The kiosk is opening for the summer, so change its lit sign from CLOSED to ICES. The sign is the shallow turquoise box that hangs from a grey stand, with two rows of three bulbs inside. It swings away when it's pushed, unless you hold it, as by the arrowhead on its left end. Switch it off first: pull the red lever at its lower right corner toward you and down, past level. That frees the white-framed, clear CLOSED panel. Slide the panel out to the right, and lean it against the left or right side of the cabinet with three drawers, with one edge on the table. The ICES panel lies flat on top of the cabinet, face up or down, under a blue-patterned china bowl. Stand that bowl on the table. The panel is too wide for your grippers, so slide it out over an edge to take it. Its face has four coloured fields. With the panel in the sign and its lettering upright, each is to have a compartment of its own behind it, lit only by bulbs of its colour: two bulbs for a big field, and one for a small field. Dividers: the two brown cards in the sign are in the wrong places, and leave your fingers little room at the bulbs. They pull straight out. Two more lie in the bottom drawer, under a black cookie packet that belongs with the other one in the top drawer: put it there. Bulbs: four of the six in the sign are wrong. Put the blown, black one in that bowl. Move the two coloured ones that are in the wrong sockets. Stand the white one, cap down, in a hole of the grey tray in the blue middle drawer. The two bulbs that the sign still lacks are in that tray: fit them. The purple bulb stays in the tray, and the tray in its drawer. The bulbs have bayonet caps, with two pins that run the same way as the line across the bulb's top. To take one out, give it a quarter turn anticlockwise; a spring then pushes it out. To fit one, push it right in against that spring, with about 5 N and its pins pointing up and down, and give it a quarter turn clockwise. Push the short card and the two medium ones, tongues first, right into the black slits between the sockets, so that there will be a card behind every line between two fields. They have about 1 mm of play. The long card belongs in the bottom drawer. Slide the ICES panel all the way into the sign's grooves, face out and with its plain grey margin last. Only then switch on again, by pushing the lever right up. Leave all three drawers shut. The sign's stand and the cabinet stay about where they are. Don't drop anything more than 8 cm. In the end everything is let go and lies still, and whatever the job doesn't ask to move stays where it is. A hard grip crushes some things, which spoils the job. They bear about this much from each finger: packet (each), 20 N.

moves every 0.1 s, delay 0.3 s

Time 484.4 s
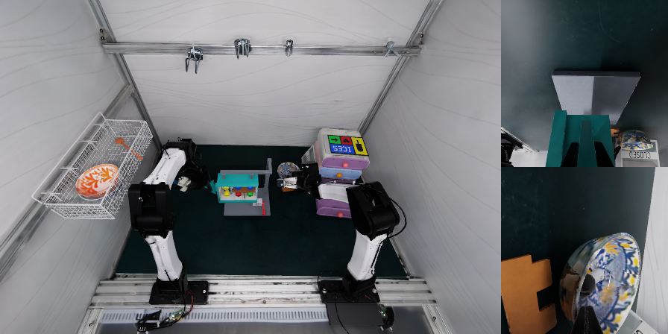C551 R557707400471566569495427568002 L465688370542591498501502600010

R505524488489497498500
R505521488490497498500
R505518488491497498500
R504516487492497498500
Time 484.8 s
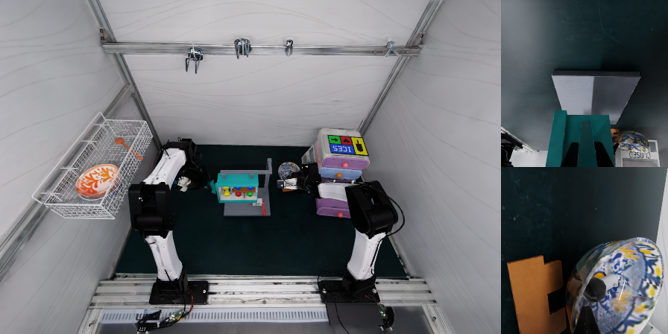C551 R558710399470569566494430571000 L465688370542591498501502600010

R504515488492498498500
R504515489493498498500
R504514489493498499500
R504514489493498499500
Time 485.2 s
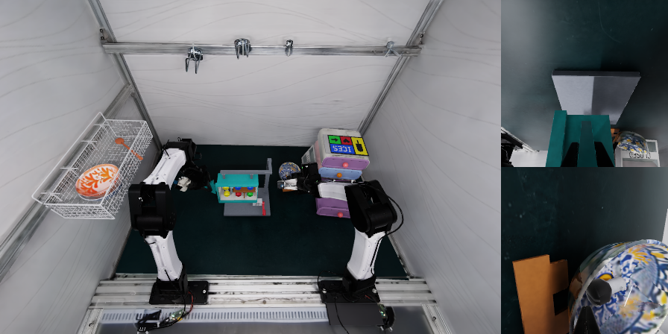C551 R558711399470571564493431572000 L465688370542591498501502600010

R503513490493498499500
R502511492495498499500
R501508494496499499500
R501507495497500499500
R501507495497500499500
